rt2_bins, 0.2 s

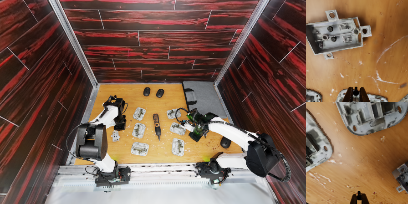R 178 -212 65, 1 0 -100, 68 -73 1, 7. L 273 264 65, -4 0 -100, 100 -1 -4, 6. Camera -109 90 862, 60 -5 -80, -7 -100 1

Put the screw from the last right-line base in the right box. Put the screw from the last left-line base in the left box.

0 138 114 128 128 128 106 244 121 147 125 127 128 142 245
